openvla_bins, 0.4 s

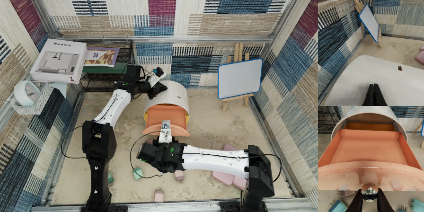R 31 130 772, 7 -41 91, 100 3 -6, 23. L 28 -89 869, 87 -2 49, 32 77 -55, 0. Camera 885, 0 -63 -77

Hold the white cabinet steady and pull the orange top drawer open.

128 128 128 128 128 128 46 128 128 128 128 128 128 0
